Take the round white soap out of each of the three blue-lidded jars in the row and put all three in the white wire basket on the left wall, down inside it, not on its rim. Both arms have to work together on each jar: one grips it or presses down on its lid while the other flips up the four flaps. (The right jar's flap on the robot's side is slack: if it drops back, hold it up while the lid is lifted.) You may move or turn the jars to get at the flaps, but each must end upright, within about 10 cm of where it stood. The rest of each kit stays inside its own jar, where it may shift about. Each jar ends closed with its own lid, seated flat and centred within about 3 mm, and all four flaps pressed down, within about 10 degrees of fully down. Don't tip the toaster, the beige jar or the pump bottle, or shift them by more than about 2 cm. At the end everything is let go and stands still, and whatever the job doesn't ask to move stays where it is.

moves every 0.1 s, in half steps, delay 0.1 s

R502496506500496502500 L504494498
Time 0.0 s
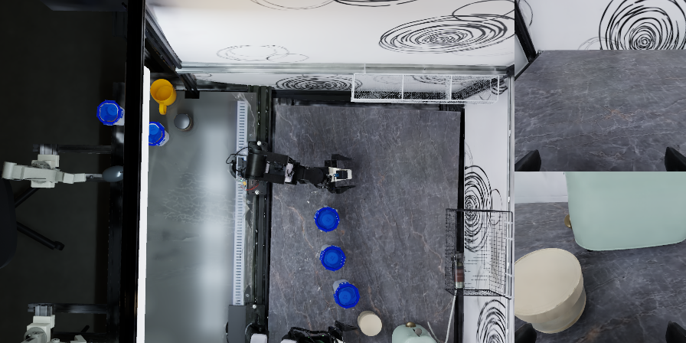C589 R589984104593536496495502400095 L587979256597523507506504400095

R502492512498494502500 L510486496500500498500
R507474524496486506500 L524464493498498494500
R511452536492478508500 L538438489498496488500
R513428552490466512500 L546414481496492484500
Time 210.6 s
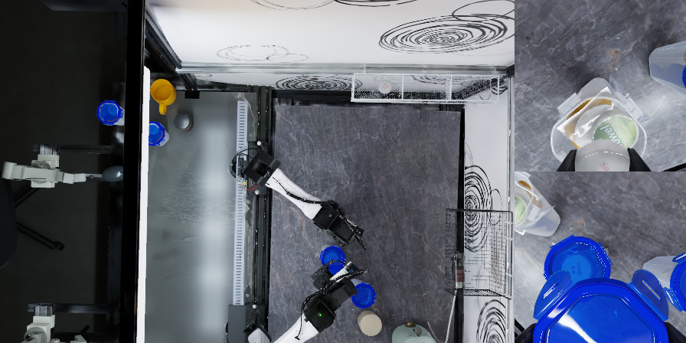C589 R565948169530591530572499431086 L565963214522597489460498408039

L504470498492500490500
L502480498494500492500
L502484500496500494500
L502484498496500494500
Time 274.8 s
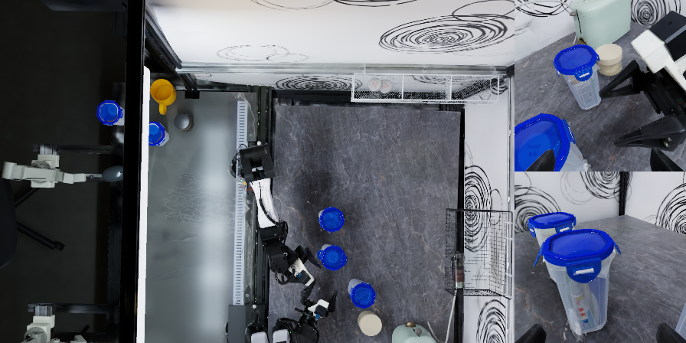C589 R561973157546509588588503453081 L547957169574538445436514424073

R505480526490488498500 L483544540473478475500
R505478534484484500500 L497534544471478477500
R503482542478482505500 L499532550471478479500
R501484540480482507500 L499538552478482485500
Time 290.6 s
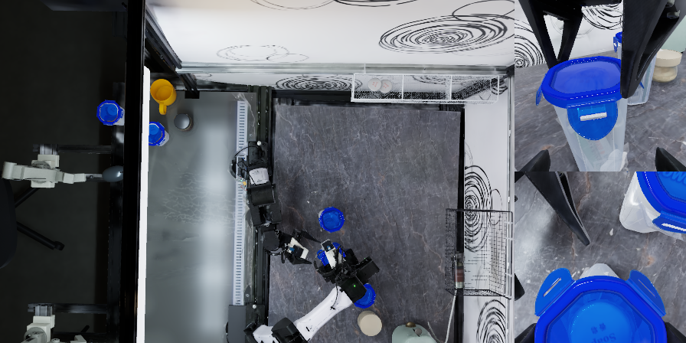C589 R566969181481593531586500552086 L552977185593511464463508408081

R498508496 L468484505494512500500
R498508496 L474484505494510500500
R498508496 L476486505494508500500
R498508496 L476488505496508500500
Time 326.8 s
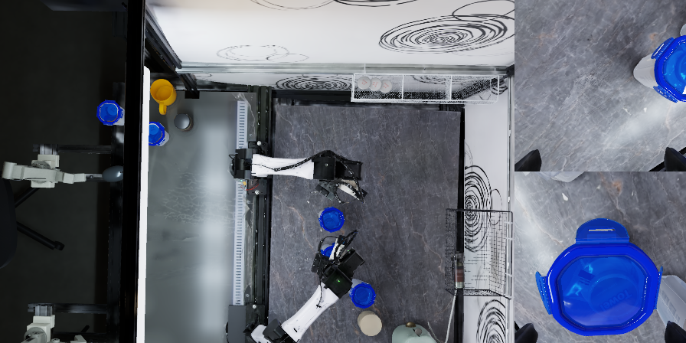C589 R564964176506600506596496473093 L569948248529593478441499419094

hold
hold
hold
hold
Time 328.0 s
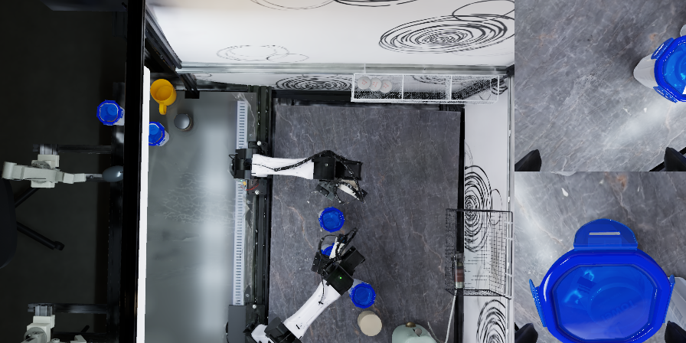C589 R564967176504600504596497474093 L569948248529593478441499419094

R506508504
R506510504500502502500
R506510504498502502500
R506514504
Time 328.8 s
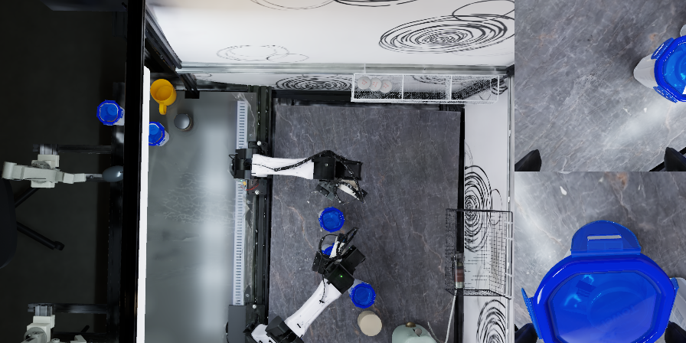C589 R564968176503600502596497474093 L569948248529593478441499419094

R502528504496502508500
R500528504496502508500
R500528504498502508500
R498528504498502508500
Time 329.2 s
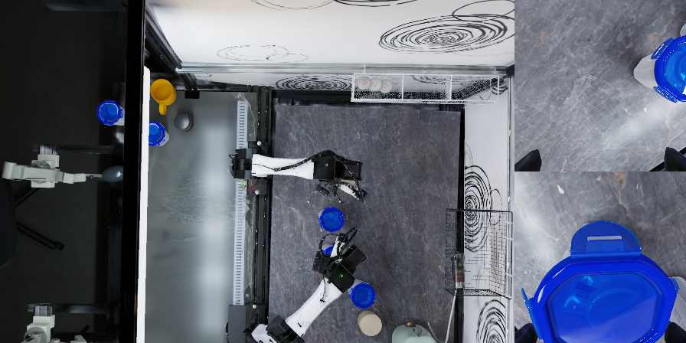C589 R565969176504600501596497474093 L569948248529593478441499419094

R498526504498502508500
R498526504498502508500
R498526504498502508500
R498526504498502508500
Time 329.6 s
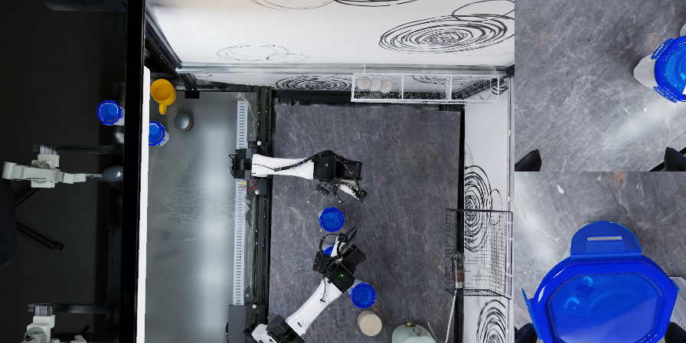C589 R565969176503600501596497474093 L569948248529593478441499419094

R498524504498502508500
R498524504498502508500
R498524504498502508500
R496524504498502508500
R496524504498502508500
R496524504498502508500
R496524504498502508500
R496524504498502508500
R496522504500502508500
R498522504500502508500
R496518504500502508500
R496516504500502506500
R496512504502502506500
R496508504502502506500
R496506504
R496502504504502504500
R496500504
R496498504506502502500
R496494504506502502500
R496492504506500502500
R494490508
R494488512504498504500
R496484512504498504500
R500482514504498504500
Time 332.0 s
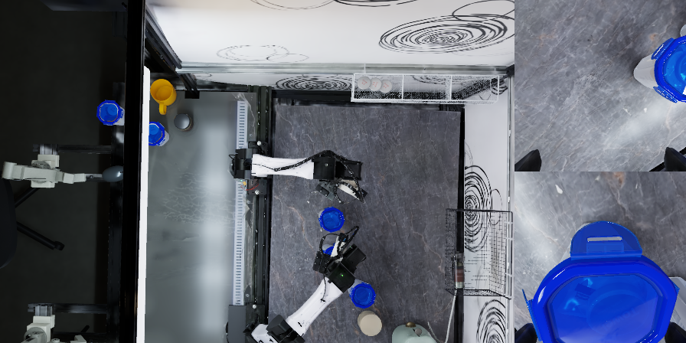C589 R565969176503600501596497474093 L569948248529593478441500419094

R500482512
R502482510506498502500
R500482508506498500500
R502484508506498498500
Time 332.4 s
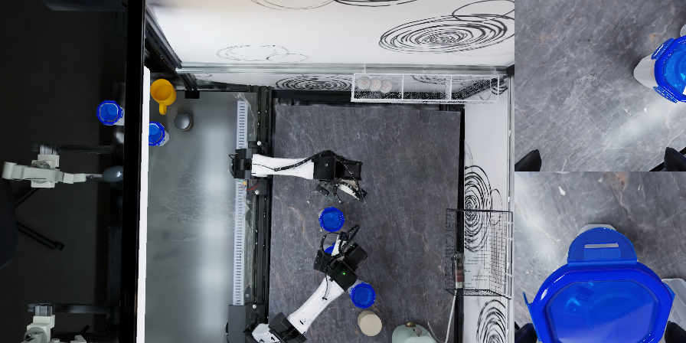C589 R565969177501600500597499474093 L569948248529593478441500419094

R502482506
R502482506506498498500
R502482504
R502484502
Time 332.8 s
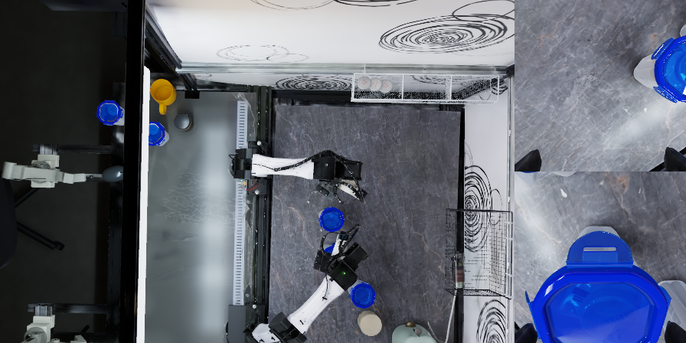C589 R565968178501600501597499475093 L569948248529593478441500419094

R500490500
R498492498
R498494498
R498494498
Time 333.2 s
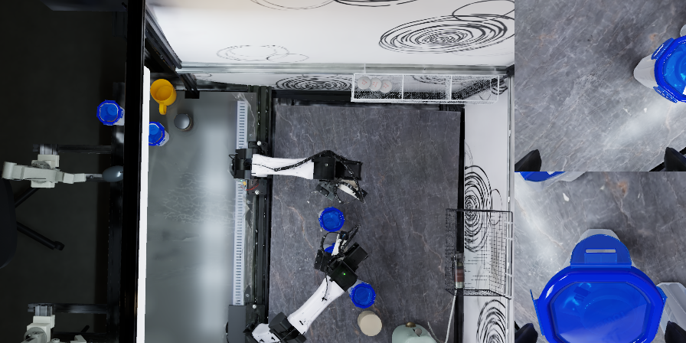C589 R565967178501600502597499476093 L569948248529593478441500419094

R500494498
R500494498
R500494500
R500494500
R500494500
R500494500
R500496500
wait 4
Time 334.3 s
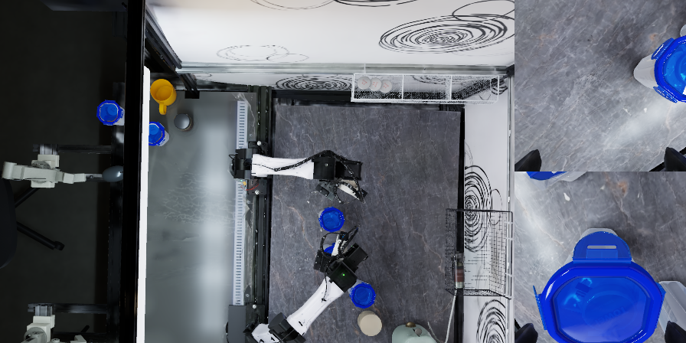C589 R565966178502600503597499476093 L569948248529593478441500419094

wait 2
R500504502
R502508502
R502510502498502502500
R502514502
R502516502496500502500
R502520502
R504524502494502504500
R504526502494502504500
R504530502494502504500
R504530502492502506500
R504532502492502506500
R504532502492502506500
R502528502494500504500
R502524502494500504500
R504522500494502504500
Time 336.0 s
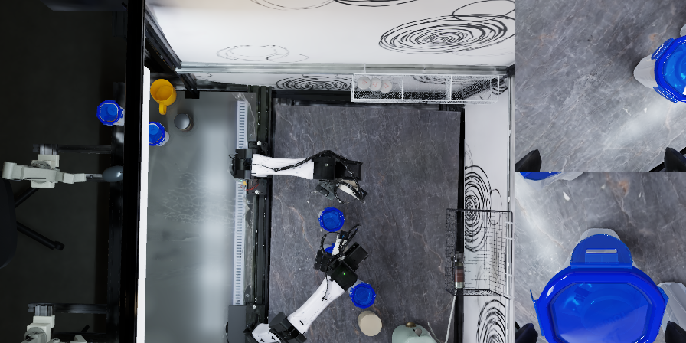C589 R565967178501600502597500476094 L569948248529593478441500419094

R504522500494502504500
R504522500494502504500
R502520500496502504500
R502512500
R502506500
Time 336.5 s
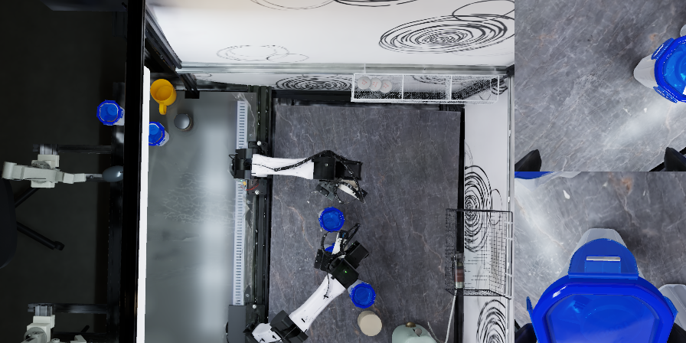C589 R565969178499600501597501476094 L569948248529593478441500419094

R502506500
R502506500
R502504500
R502504500
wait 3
R500502498498500500476
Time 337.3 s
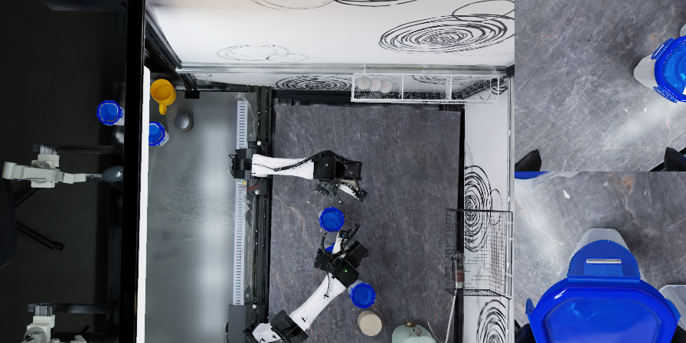C589 R565970178498600500597502475094 L569948248529593478441500419094

R500502498498500500476
R498500500498500500481
R500500500500500500483
R500500500500500500483
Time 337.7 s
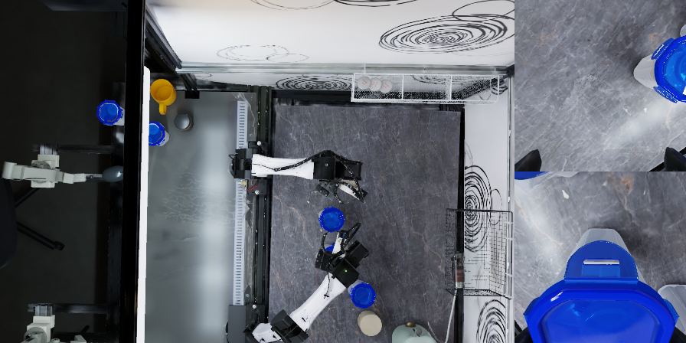C589 R565970178499600500597501475088 L569948248529593478441500419094

R500500500500500500483
hold
hold
R500502500
R500504500
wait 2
R498504498
R498504498
R498504498
R498504498
hold
R498504498
R500504498
R500504498
R498504498
R498504498
R498504498
R498502498498500502514
R498502498498500502508
R498500498498500500506
hold
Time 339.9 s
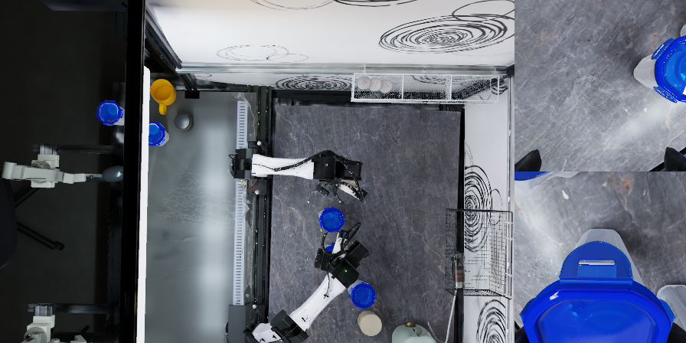C589 R565970178499600500597501475093 L569948248529593478441500419094

R500498500
R500496498
R500492498502500498500
R502486500
R500482498504500496500
R500478498504498496500
R498472502506498494500
R496468504506498494500
R492462506508500492500
R490456510508500490500
R488454512510498490500
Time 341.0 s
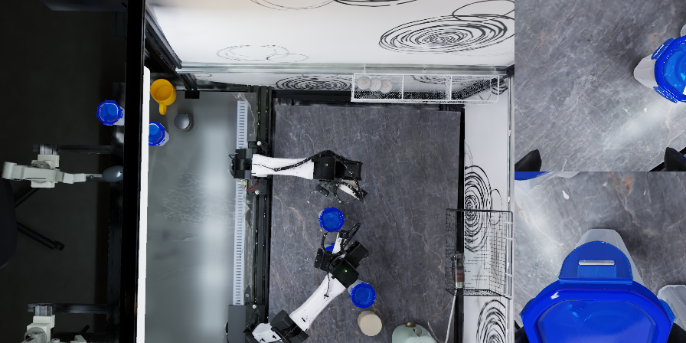C589 R565970178499600500597501474093 L569948248529593478441500419094

R486452512510498492500
R490452510512542492500
R490454508512588494500
R490454506512624496500
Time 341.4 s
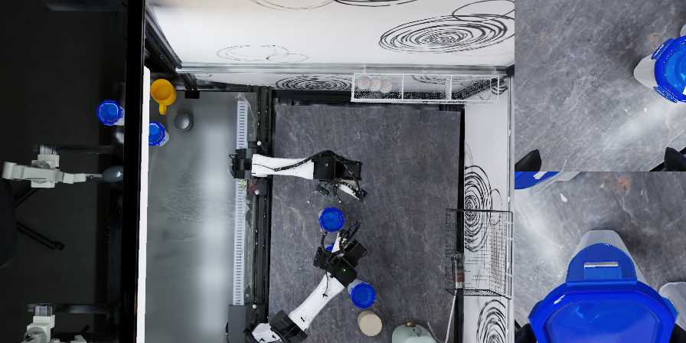C589 R565970179501600500592499461093 L569948248529593478441500419094

R492454506514644496500
R492454504514654496500
R492454504514658498500
R490456504514662498500
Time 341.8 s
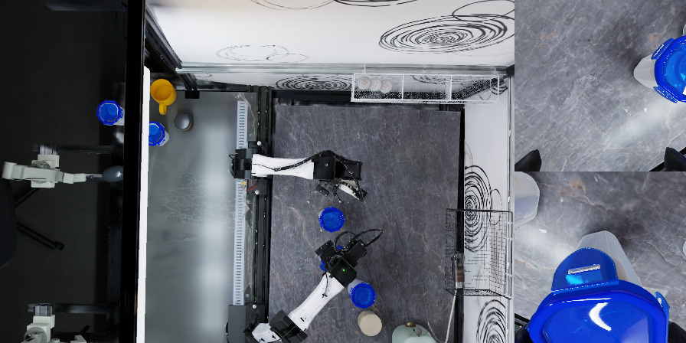C589 R565970180501600500553499415093 L569948248529593478441500419094

R492456506514662498500
R492456504512618496500
R492456506512574496500
R492456506510536494500
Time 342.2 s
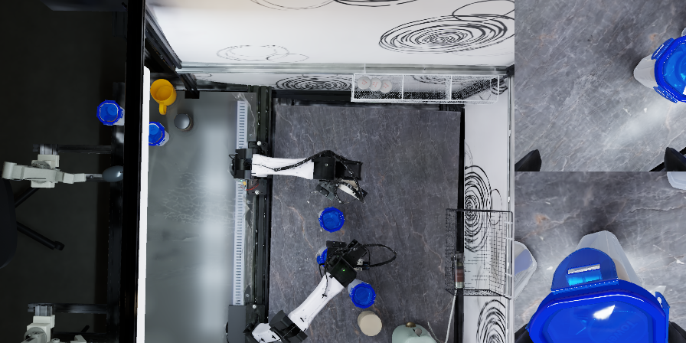C589 R564970180501600499487499401093 L569948248529593478441500419094

R492456506510518494500
R492456506510508494500
R492456504510504494500
R492458504510500494500
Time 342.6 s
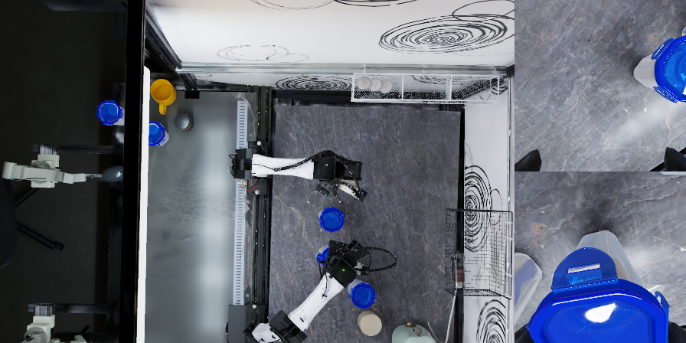C589 R564968181501600500475500403093 L569948248529593478441500419094

R494466504508498496500
R498482504
hold
R500510500
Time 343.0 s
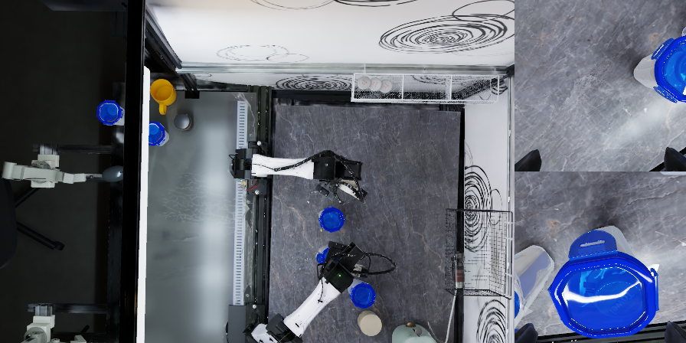C589 R563963181504600504475505403093 L569948248529593478441500419094

R502510500
R502510500
R502510500
R502510500
R502510500
R502510500
R502508500
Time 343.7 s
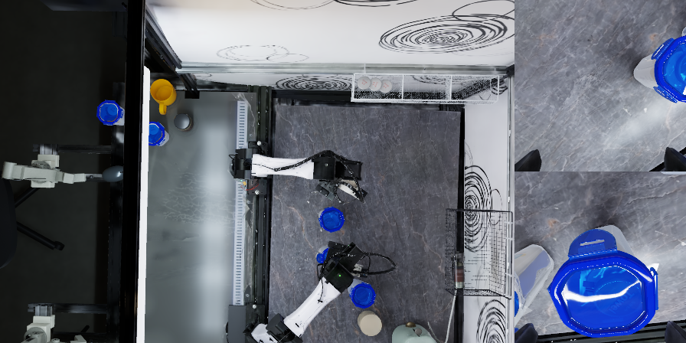C589 R563963181504600504475505403093 L569948248529593478441500419094

R502506500
hold
hold
hold
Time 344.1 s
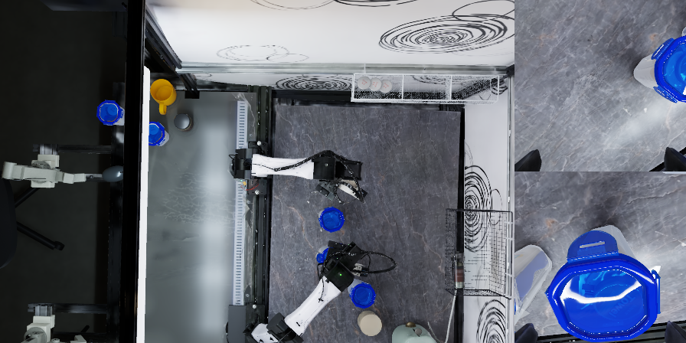C589 R563964181503600504476504403093 L569948248529593478441500419094

hold
R504500494
R508498490500502498500
R508498484
R506496482
R506496482
R506490484
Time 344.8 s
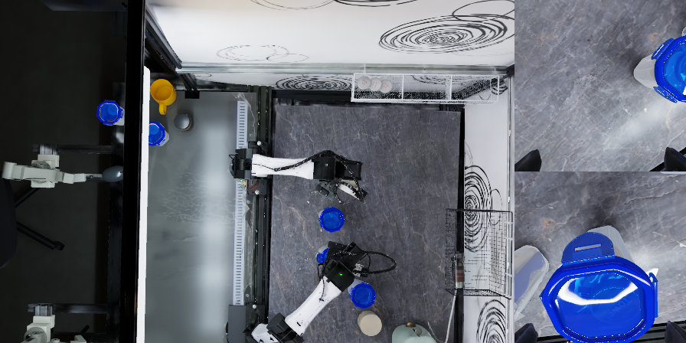C589 R563965180502600503476503403093 L569948248529593478441500419094

R506486484
R504484486502460494500
R504484488502420492500
R502482492500388490500
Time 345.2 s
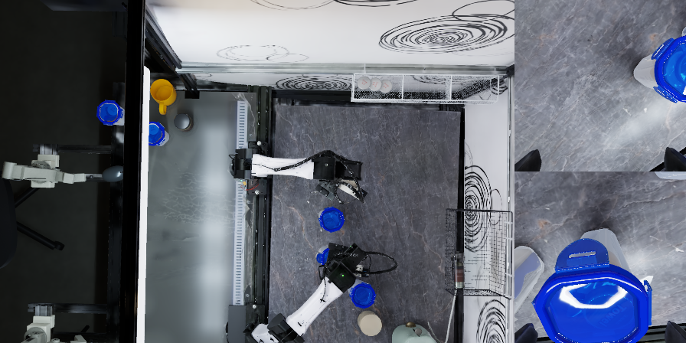C589 R564966179502600502484502401093 L569948248529593478441500419094

R502480494500370490500
R502478494500362488500
R502478494500358488500
R502478494500356488500
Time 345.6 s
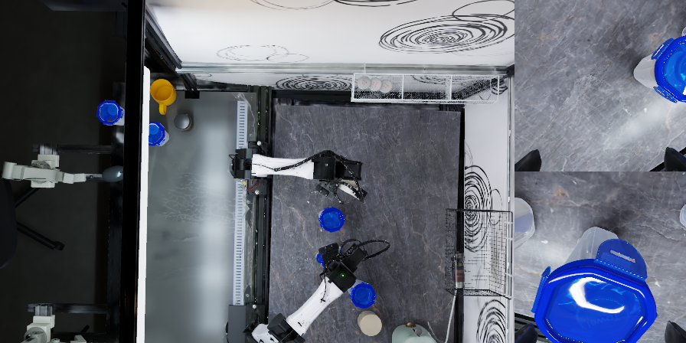C589 R564966178501600502550501414093 L569948248529593478441500419094

R500478494500354488500
R500478492500352488500
R500478492500352488500
R502476494500394490500
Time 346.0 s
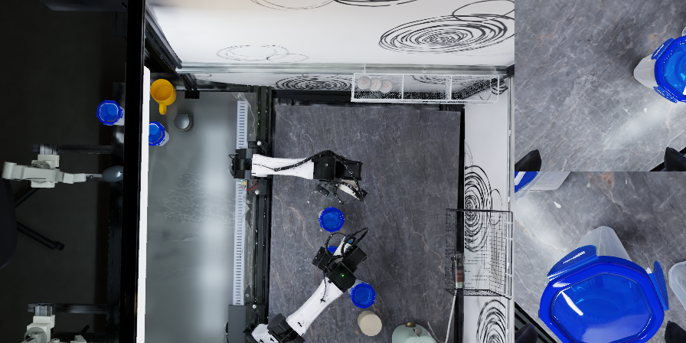C589 R564966177501600503594500467093 L569948248529593478441500419094

R502476494502434492500
R502476494504468494500
R502476496506484494500
R504476498506492494500
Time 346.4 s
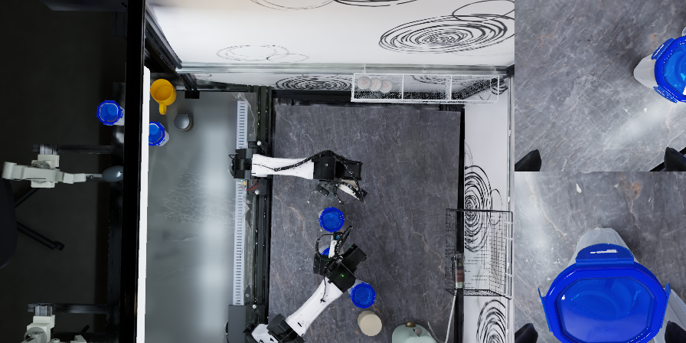C589 R564966177501600503600499493093 L569948248529593478441500419094

R502476498506496494500
R502478498506500494500
R502484498504502496500
R502492498
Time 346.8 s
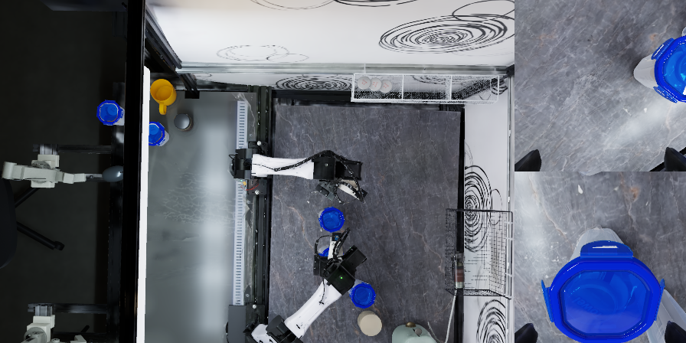C589 R564963177504600505600496496093 L569948248529593478441500419094

hold
R500506500
R500504500
R500504500
R500504500
R500504502
R502504502
R502504502
R502504502
R500504502
R500506500
R500506500
R500506500
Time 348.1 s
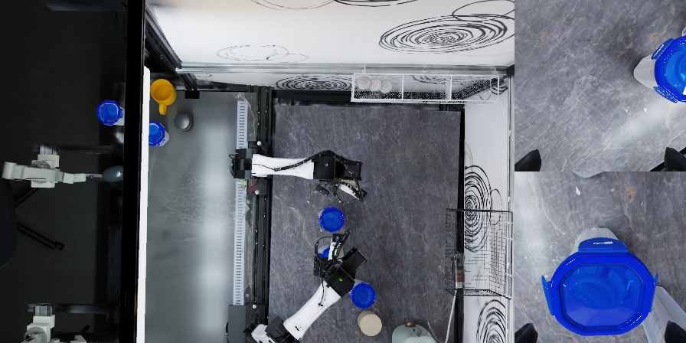C589 R565963177504600505600496495093 L569948248529593478441500419094

R500504500
R500504500
R500504500
R502508500
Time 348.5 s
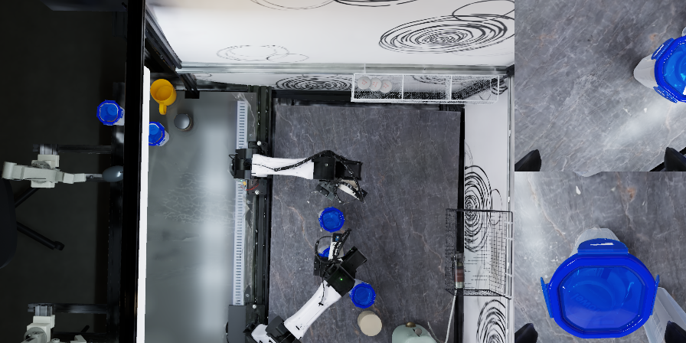C589 R565963177504600505600496495093 L569948248529593478441500419094

R502512498498500502500
R502516496496500504500
R502520496494500504500
R502520496494500504500
R500516498
R500514498498500504500
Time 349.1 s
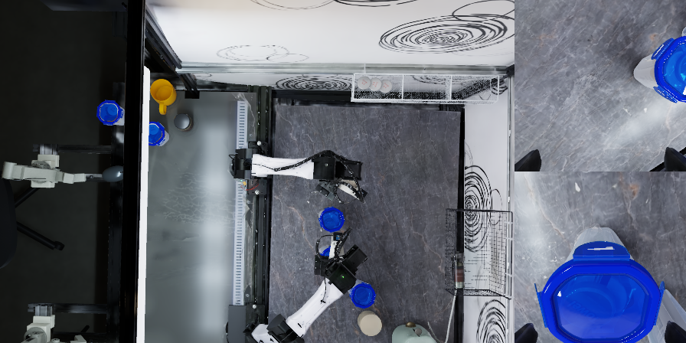C589 R565966177502600503600498495093 L569948248529593478441500419094

R500514498
R500516498496500504500
R498516498
R498516498496500504500
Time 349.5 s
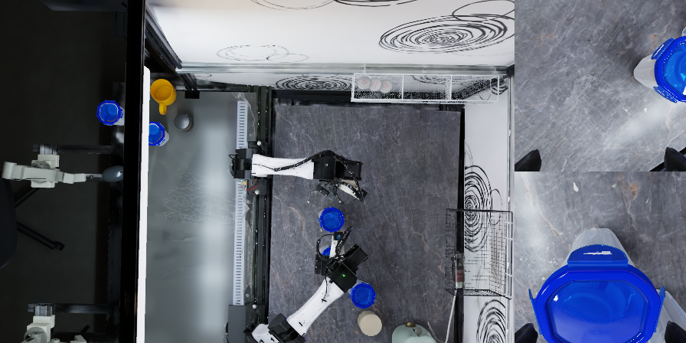C589 R566967177502600502600499494093 L569948248529593478441500419094

R498514498
R498514498496500504500
R498514498
R498516498
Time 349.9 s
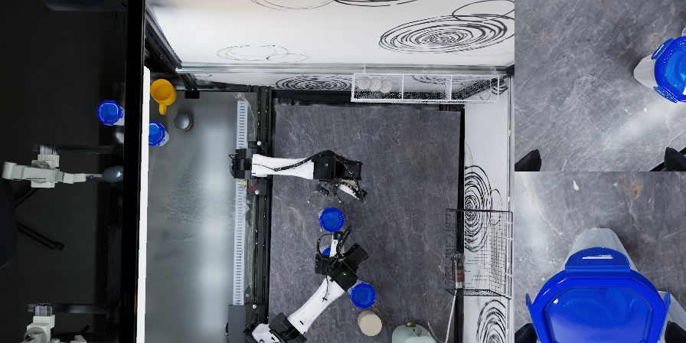C589 R566969177501600501600499494094 L569948248529593478441500419094

R498512498
R498512498
R498512498
R498512498
R498512498
R498512498
R498512498
R498512498
R498510498
R498508498
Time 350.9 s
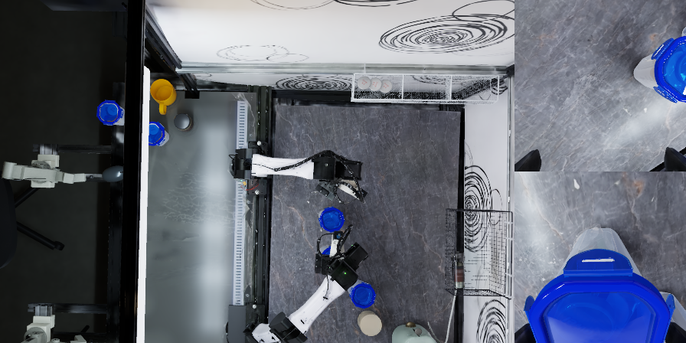C589 R566970177500600500600500494094 L569948248529593478441500419094

R498504498
hold
R500494500
R500492500
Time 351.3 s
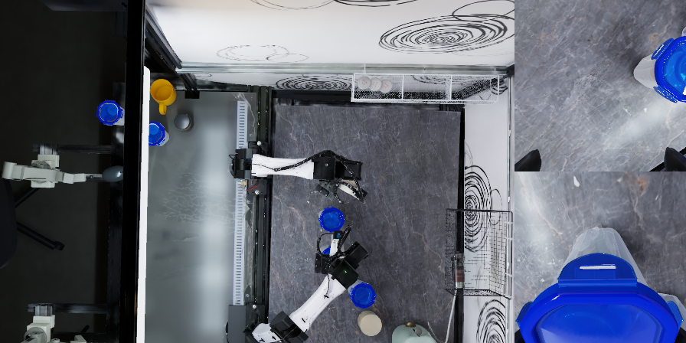C589 R566971177499600499600501494094 L569948248529593478441500419094

R500492500
R500492500
R500492500
R500492500
R500492500
R500496500500500502476
R500500500498500502476
R500500502500500502482
